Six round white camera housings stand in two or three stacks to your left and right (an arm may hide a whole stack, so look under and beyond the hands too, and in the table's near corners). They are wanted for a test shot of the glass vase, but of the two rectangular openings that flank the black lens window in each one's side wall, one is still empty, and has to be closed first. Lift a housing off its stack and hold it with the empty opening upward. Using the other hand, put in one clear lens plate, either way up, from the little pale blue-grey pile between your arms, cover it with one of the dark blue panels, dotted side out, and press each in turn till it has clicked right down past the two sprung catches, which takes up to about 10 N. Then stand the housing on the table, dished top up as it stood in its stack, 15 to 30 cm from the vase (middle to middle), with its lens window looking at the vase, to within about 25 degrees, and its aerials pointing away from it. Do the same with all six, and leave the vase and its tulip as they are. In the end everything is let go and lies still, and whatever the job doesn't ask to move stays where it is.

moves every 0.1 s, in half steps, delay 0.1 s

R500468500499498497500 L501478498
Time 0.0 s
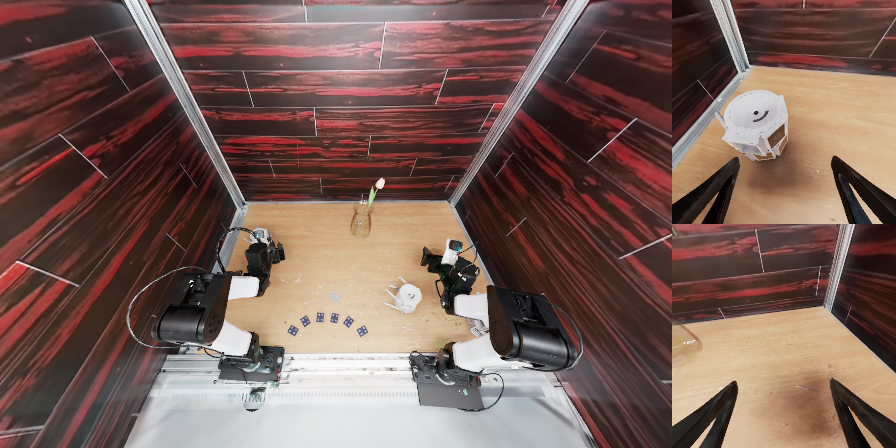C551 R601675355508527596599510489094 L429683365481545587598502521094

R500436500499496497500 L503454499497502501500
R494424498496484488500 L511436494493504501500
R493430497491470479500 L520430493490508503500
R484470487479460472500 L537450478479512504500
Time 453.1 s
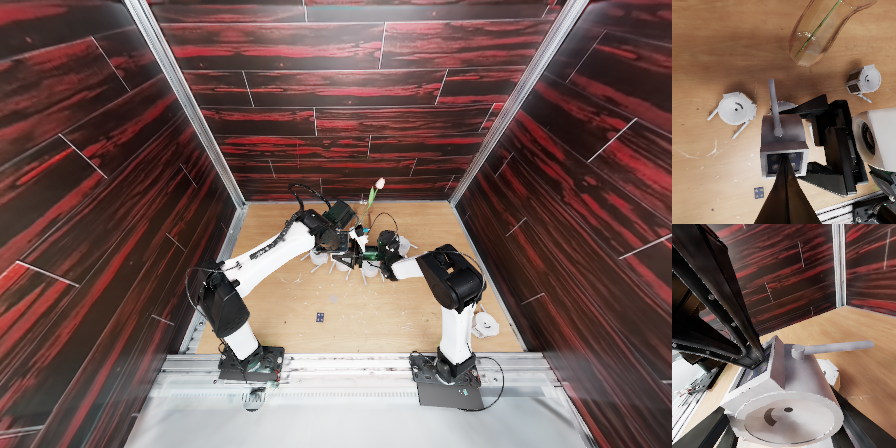C551 R501666348401505509511534593072 L502656347520591537598483490000

R490466487515490506490 L493566512495498507500
R491464485517490507490 L490572513494498508500
R489464485517490507490 L488578513493498508500
R488462482519490508490 L487576510492498510500
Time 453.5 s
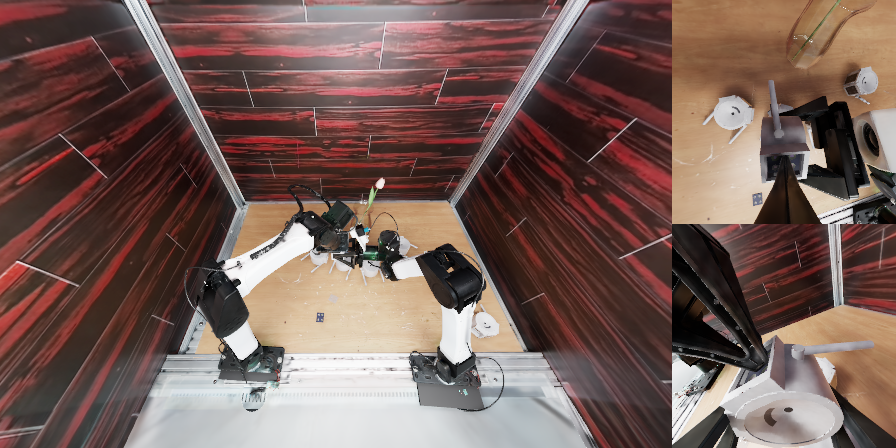C551 R501667349401506511512536593072 L503657348522590539598481489000

R487458479519488508490 L485578509491498511500
R486456477520486508490 L485580509491496511500
R486456477520486508490 L485586511490496513500
R485454474521484511490 L485590511490496513500
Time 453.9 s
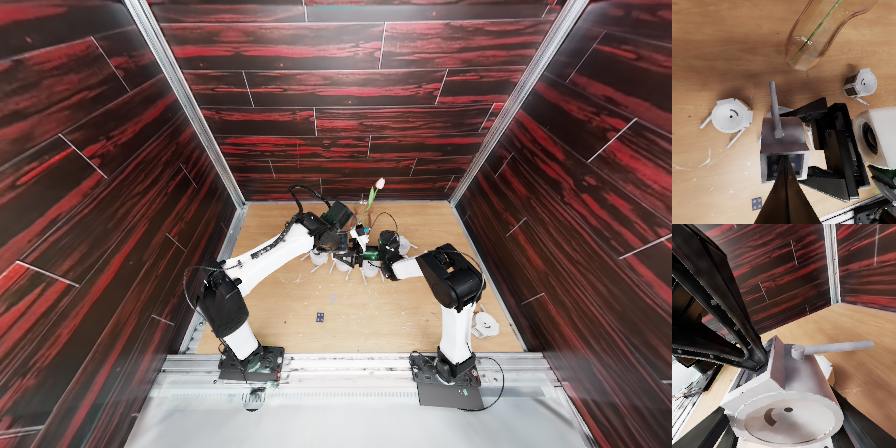C551 R502668350401507513514537592072 L503658349523589539597480488000

R485452474521484511490 L483590510488496513500
R484452472524484510490 L484588508488496513500
R484448472526482511490 L483584506488496514500
R484446472526482511490 L483584504474498515500
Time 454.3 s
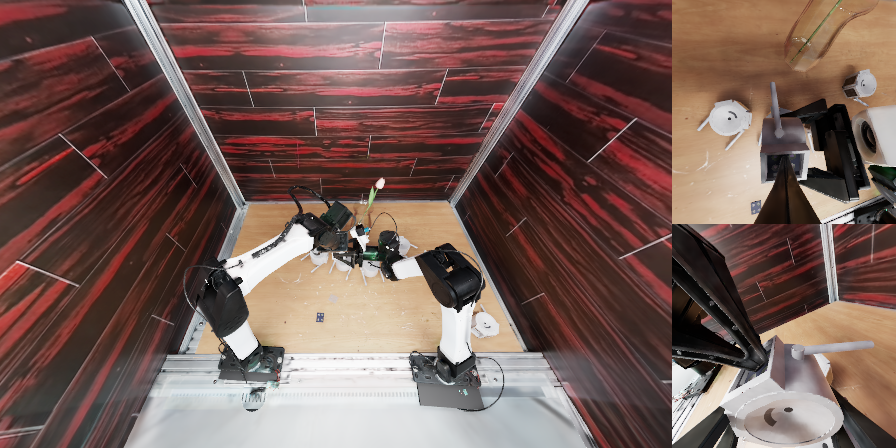C551 R502669350401507514515538591072 L503659349524589539597479488000

R482446469526482511490 L481584503460502518500
R482446469526482511490 L481584499449504520500
R479444466526480511490 L479584494442506521500
R479444461526478511490 L477582488453504520500
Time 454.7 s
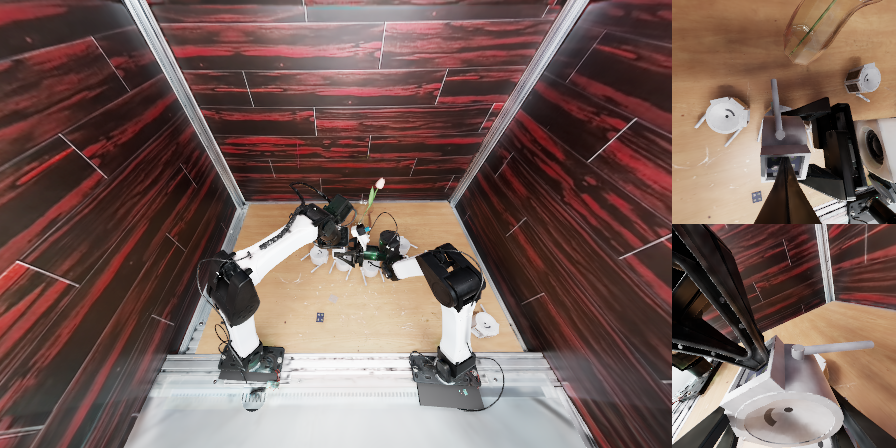C551 R503669352402508516518539591072 L504659351523594524597479489000

R477444460528476511490 L477580488466502519500
R477442460528476511490 L477578488480500518500
R479440461530478512490 L479578489482500517500
R483440467530478512490 L481576492484500517500
